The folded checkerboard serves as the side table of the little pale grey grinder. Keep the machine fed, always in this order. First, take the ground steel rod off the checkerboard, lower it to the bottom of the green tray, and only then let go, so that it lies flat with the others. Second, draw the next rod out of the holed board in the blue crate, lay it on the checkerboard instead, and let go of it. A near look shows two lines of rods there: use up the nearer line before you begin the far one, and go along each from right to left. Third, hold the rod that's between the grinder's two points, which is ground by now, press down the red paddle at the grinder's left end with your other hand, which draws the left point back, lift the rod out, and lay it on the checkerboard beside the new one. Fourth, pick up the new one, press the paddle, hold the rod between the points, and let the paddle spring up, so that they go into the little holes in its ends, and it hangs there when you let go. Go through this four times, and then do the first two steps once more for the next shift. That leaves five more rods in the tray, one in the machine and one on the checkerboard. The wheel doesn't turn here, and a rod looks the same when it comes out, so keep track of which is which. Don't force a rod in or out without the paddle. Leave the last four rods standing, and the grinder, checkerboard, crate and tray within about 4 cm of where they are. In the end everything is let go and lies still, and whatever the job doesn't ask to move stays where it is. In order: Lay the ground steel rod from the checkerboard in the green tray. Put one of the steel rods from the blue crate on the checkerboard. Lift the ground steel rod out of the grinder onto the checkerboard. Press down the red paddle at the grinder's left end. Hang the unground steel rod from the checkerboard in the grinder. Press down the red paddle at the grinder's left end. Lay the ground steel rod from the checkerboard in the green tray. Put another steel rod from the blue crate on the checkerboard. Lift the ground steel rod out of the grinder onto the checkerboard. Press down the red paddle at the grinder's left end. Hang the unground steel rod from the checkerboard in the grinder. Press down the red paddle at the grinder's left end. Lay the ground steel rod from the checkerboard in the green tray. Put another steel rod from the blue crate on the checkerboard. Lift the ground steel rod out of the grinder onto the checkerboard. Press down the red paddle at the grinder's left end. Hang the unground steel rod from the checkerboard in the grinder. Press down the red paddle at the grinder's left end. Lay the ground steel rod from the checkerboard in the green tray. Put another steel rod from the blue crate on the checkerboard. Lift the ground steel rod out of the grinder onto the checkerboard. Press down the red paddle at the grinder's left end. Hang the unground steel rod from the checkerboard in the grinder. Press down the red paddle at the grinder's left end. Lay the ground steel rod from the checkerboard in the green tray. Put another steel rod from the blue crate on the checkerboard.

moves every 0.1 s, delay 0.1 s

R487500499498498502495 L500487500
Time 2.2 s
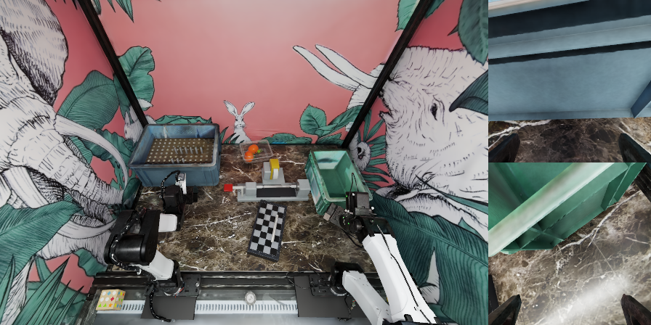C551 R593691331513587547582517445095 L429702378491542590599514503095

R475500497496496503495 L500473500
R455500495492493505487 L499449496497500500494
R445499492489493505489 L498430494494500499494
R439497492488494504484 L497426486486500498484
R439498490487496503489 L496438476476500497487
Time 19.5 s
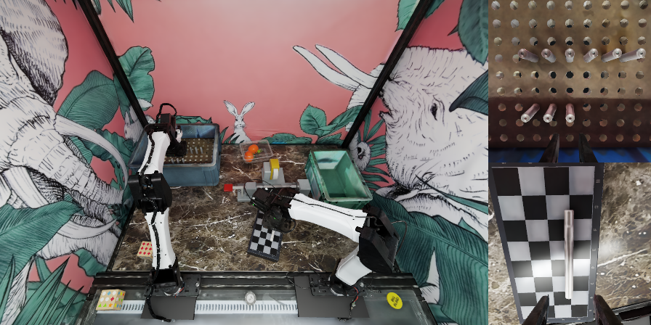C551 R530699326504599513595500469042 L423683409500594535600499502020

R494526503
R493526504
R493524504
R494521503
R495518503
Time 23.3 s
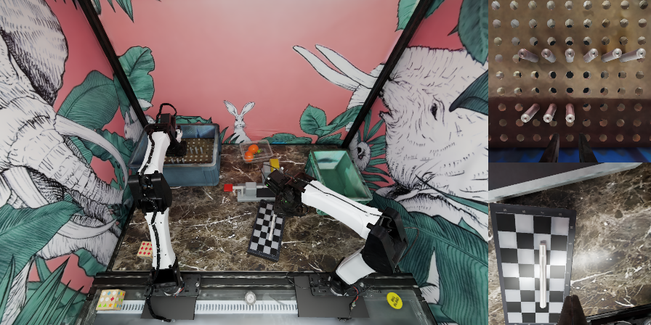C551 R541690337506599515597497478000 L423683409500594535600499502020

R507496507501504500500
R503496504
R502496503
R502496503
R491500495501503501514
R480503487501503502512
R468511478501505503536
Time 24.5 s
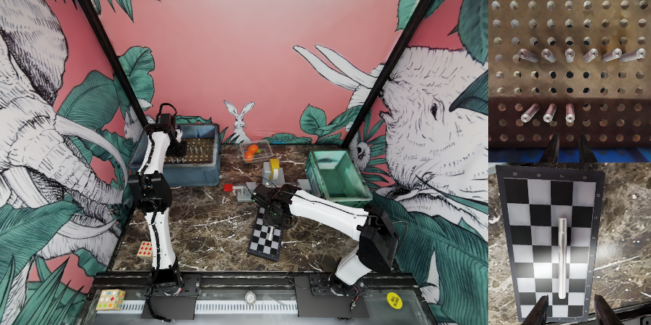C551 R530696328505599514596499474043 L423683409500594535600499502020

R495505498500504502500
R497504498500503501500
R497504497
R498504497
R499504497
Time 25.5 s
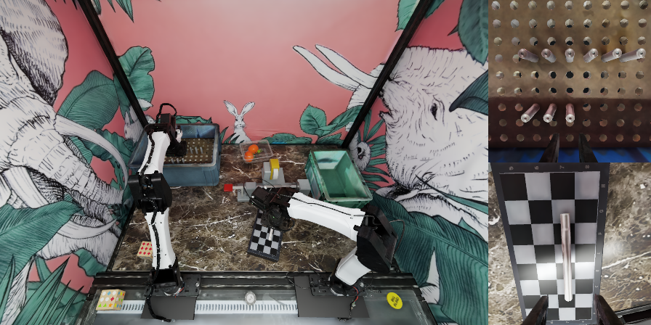C551 R528698328504599514595501469043 L423683409500594535600499502020

R499505500
R498510500499498500500
R496517500499497500500
R494521501499496500500
R494521501500496501500
R494520502500496501500
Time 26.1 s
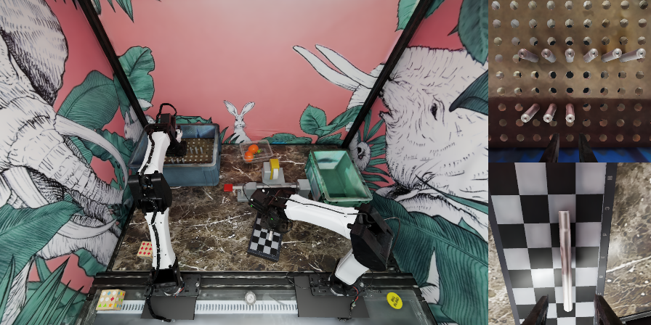C551 R528704327505599512595499469043 L423683409500594535600499502020

R495516502501496501500
R495513503501497501500
R497510502501497501500
R498508502501497501500
R499506501501497501500
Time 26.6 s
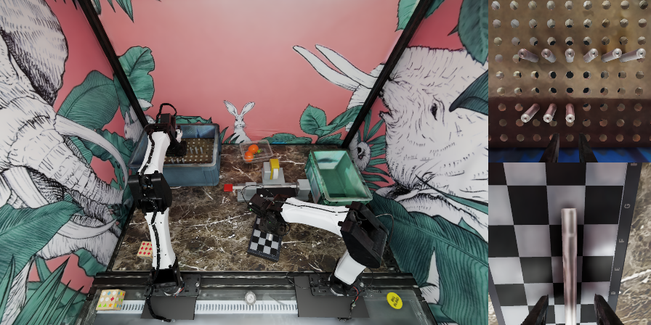C551 R527710327504599512596499471043 L423683409500594535600499502020

R499505501
R499503501
R499501501
R499501501
hold
hold
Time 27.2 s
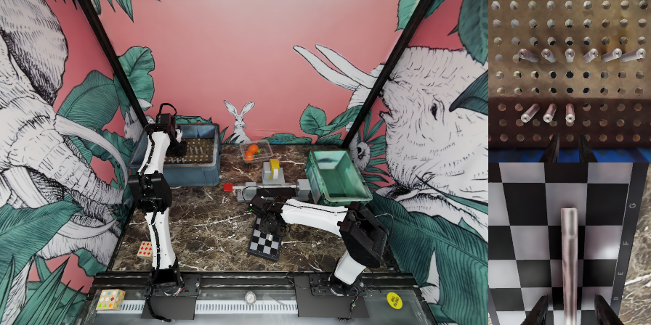C551 R527711327504599512596500471043 L423683409500594535600499502020

hold
R500501500500499500460
R500501500500499500460
R502501499499499499477
R503501498499500498490
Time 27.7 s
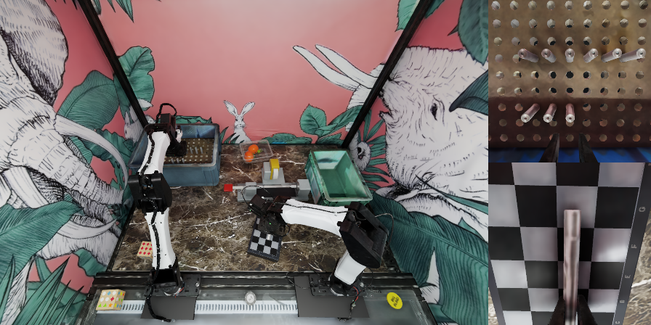C551 R526711328502599514596502472011 L423683409500594535600499502020

R503501498499500498490
R503501498499500498490
R503501498
R503501498
R503501498
R503501499
R503501499
R503501498
R503501498
R503501499
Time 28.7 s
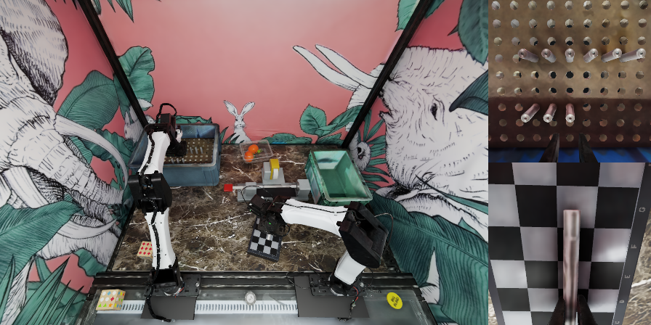C551 R526711328502599514596502473011 L423683409500594535600499502020

R503498499
R503495499
R502490499
R500485500
R496482502
R491480506502501505490
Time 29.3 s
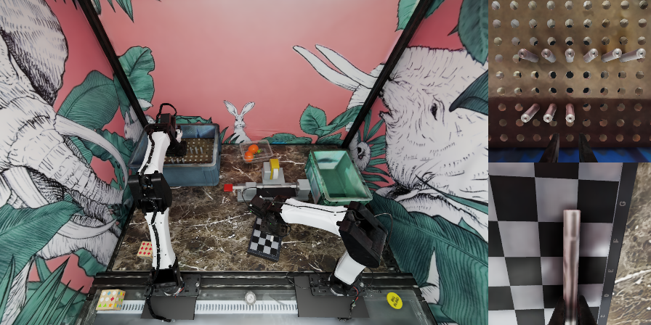C551 R530711326508599510596494473011 L423683409500594535600499502020

R487482508504501507490
R486484509505501508490
R487487509505501508490
R486487510505501508490
R486487510505501508490
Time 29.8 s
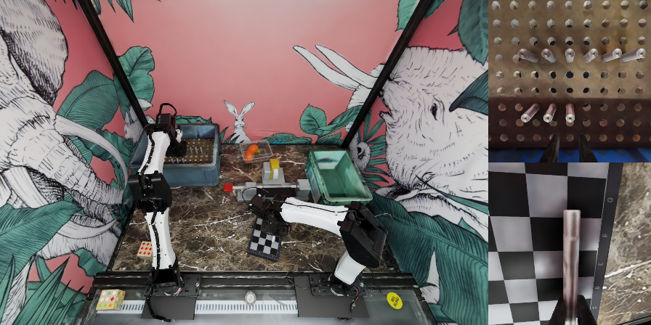C551 R531710325510599508596492474011 L423683409500594535600499502020

R486487510505501508490
R486487510505501508490
R488489509505500507490
R492491506504500506490
R495496504502500503490
R498499502
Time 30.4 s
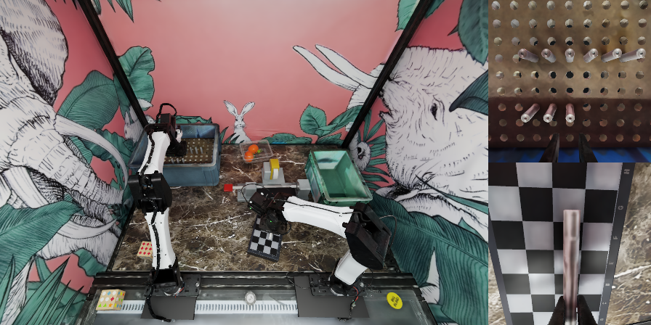C551 R527706327504599512596500473011 L423683409500594535600499502020

hold
R501502500
R501502500
R501502500
R501502500
R501502499
R501502499
R501502499
R501502500
R501502499
R501502499
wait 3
R501493500
R501485500
R501472500
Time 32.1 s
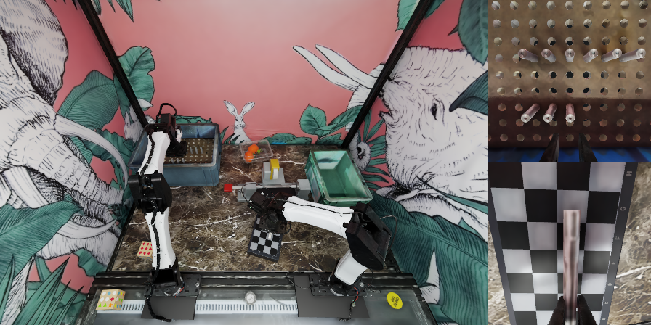C551 R527706327503599513596500473011 L423683409500594535600499502020

R501462500
R509458503501499499490
R518457506
R536460516502496496490
R549463526503494494490
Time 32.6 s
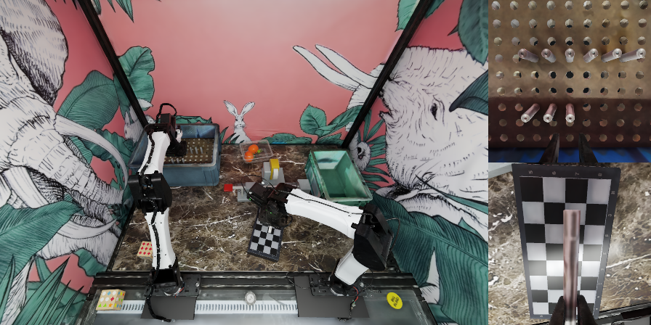C551 R527694330503599513596501473011 L423683409500594535600499502020

R560466534504492492490
R564468538505489491490
R565468540505488490490
R564467541505486489490
R563468542504486489490
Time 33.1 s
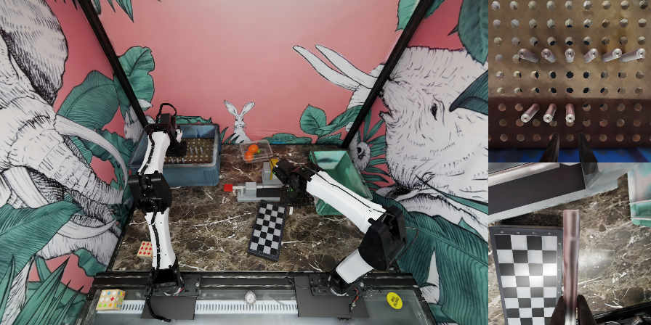C551 R549684346509598515597495476011 L423683409500594535600499502020

R563471542503485488490
R564480542501486486490
R563488542499486485490
R563493542497486485490
R564495543497487485490
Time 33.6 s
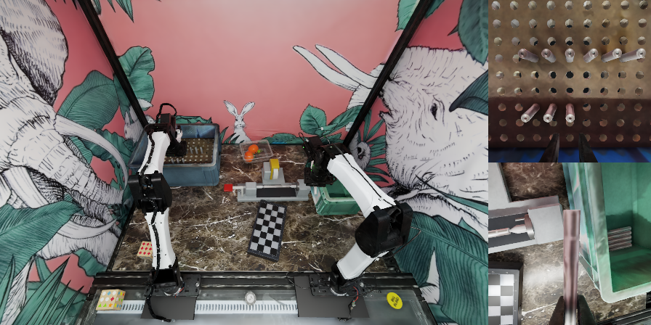C551 R574675363519596519598484485011 L423683409500594535600499502020

R565496544496488486490
R566497545496488486490
R563501543495489486490
R560506540494489486490
R547510530494491488490
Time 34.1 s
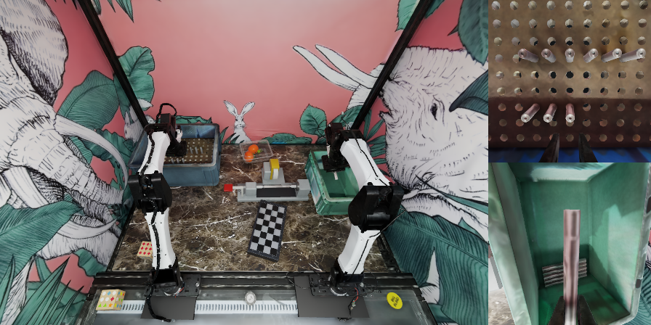C551 R600677381530594515595470495011 L423683409500594535600499502020

R536512523495492490490
R521506512497494493490
R512499509500496495490
R507493507503498496490
R506492506503499497490
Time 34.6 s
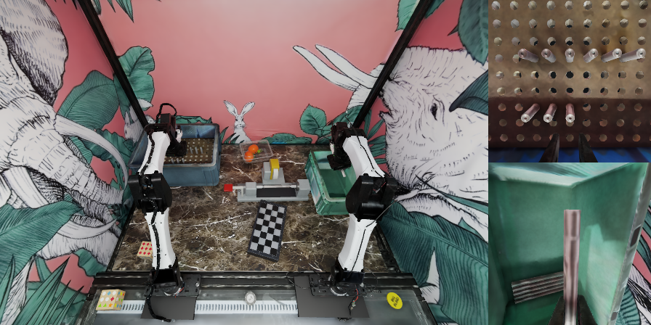C551 R610682387536593510593463505011 L423683409500594535600499502020

R505494505503500497490
R505494505503500497490
R504495504503500498490
R503496503
R502496501
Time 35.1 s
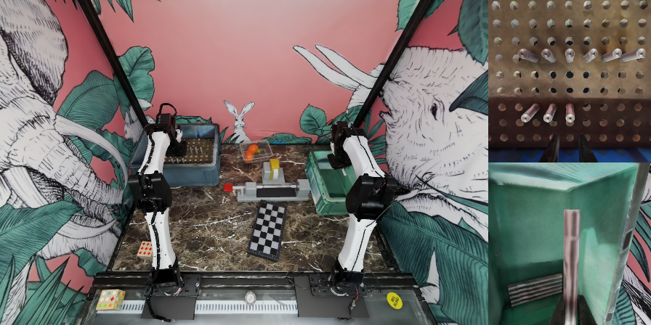C551 R611681388538592512592461505011 L423683409500594535600499502020

R502497500
R501497499
R500497499
R499497499
R499498499
R499498499
R499498499
R499498499
R499498499
R499498499
R499498499
hold
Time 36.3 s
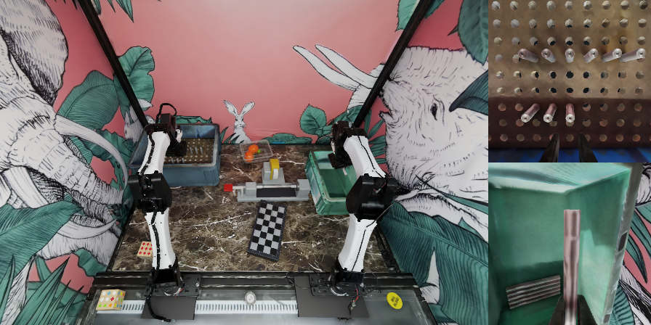C551 R612681389538591513592461504011 L423683409500594535600499502020

hold
hold
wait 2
R502513499
R504525499499501500490
R509544499499502500490 L502500500
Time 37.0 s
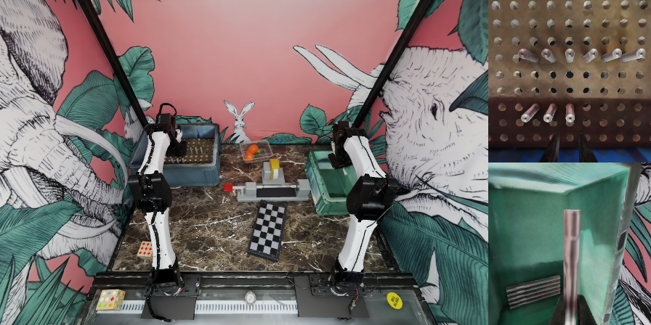C551 R612682388538591513592461504011 L423683409500594535600499502020

R514554503501504500490 L504500500
R519556505503504500490 L503503500
R521552509505503499490 L503505501499500499500
R519546513506502499490 L502509502
R516543513505500499490 L502511503
